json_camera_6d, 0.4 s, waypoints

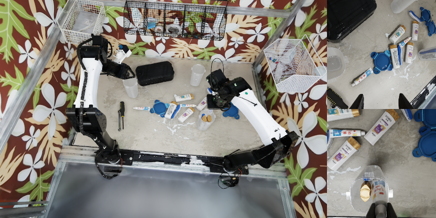R 249 -17 841, 4 22 97, 100 -3 -3, 15. L -161 -165 827, 58 14 80, 76 26 -60, 40. Camera 944, 2 -47 -88
{"right": {"position": [0.249, -0.017, 0.841], "rotation": [-0.023, -0.974, 0.225, 0.999, -0.031, -0.034], "gripper": 0.015}, "left": {"position": [-0.161, -0.165, 0.827], "rotation": [0.286, -0.957, -0.046, 0.760, 0.256, -0.598], "gripper": 0.040}}

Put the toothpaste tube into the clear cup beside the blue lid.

{"right": {"position": [0.248, 0.002, 0.876], "rotation": [-0.038, -0.980, 0.194, 0.999, -0.042, -0.014], "gripper": 0.011}, "left": {"position": [-0.164, -0.166, 0.823], "rotation": [0.309, -0.947, -0.091, 0.756, 0.302, -0.580], "gripper": 0.040}}
